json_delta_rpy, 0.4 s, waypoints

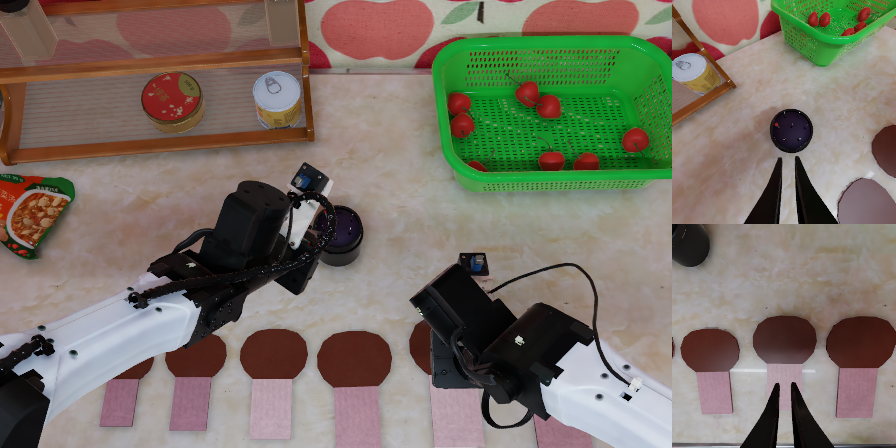R 228 -155 89, 32 -1 -95, 0 -100 1, 13. L 384 35 112, 61 -45 -65, -59 -81 0, 12. Camera 0 1 848, 48 0 -88, -1 -100 0

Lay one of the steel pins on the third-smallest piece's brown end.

{"right": {"position": {"x": 0.2, "y": 0.2, "z": 0.0}, "rotation": {"roll": 0.0, "pitch": 0.0, "yaw": 0.1}}, "left": {"position": {"x": 26.0, "y": -13.7, "z": -29.6}, "rotation": {"roll": -0.2, "pitch": 0.5, "yaw": 0.5}, "grip": 0.12}}
